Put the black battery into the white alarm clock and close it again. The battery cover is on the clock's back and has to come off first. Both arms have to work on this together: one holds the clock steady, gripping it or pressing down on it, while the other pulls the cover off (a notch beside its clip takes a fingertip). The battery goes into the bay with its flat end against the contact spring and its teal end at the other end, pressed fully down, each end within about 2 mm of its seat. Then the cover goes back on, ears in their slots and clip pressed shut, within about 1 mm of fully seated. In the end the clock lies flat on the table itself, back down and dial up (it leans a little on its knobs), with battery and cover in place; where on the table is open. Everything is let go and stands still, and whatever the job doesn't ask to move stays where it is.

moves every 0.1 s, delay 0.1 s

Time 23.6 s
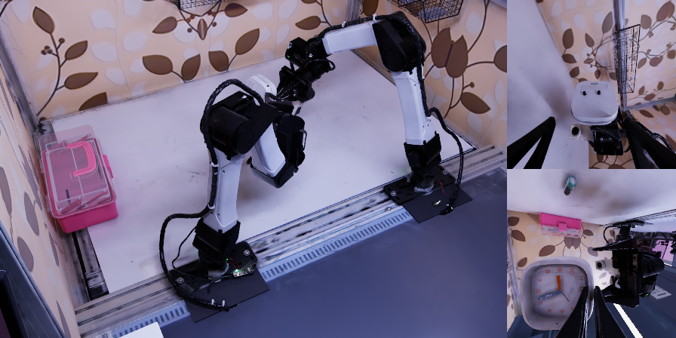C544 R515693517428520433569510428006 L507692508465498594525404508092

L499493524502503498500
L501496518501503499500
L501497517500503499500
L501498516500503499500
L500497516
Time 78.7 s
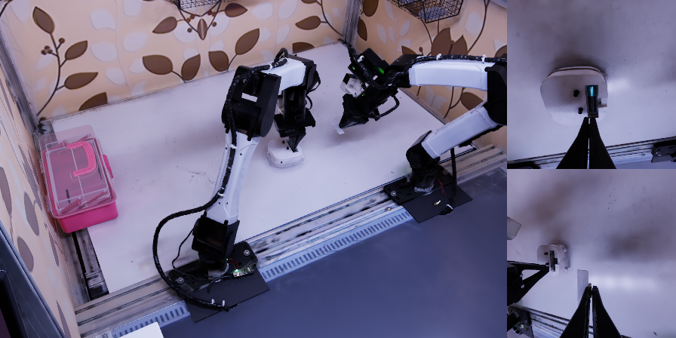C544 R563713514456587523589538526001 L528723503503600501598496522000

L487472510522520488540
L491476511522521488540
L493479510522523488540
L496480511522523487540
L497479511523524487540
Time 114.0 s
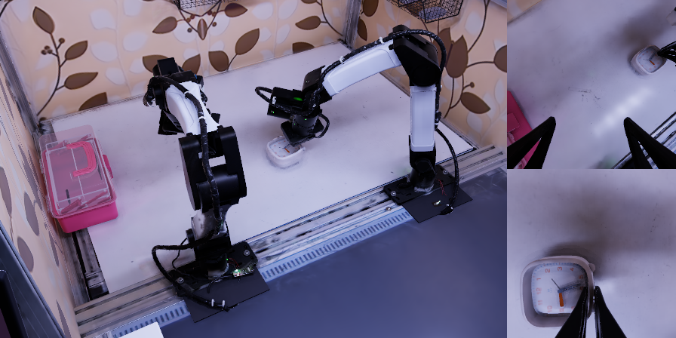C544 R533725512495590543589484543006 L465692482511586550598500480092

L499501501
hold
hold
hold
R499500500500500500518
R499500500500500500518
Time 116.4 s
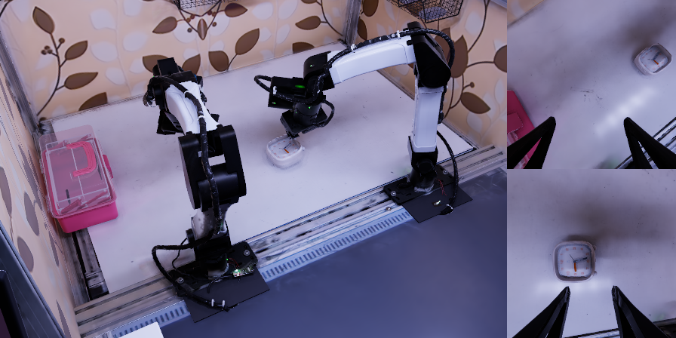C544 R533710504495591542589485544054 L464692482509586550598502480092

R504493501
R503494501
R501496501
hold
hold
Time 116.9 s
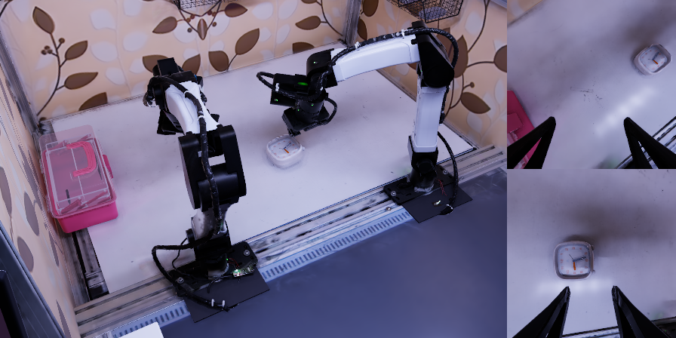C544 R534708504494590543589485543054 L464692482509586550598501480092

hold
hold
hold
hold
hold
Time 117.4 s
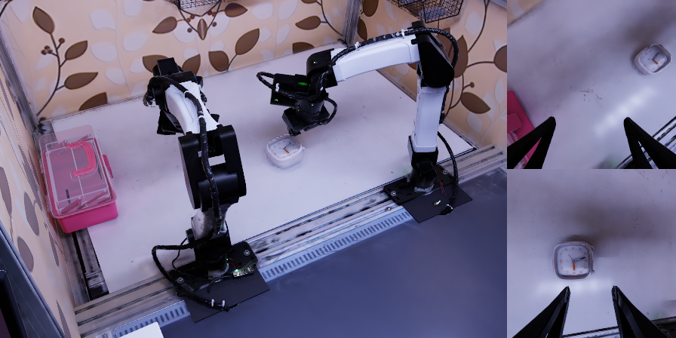C544 R534708504494590543589485543054 L464692482509586550598501480092

hold
hold
hold
hold
hold
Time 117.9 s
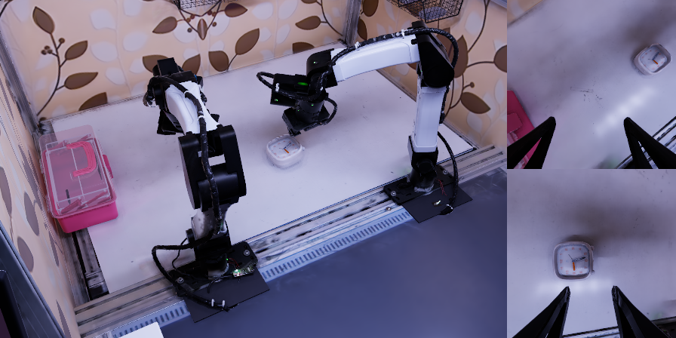C544 R534708504494590543589485543054 L464692482509586550598501480092

hold
hold
hold
hold
hold
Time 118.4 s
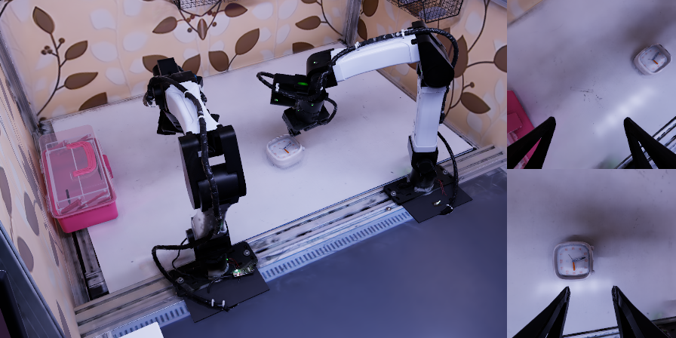C544 R534708504494590543589485543054 L464692482509586550598501480092

done
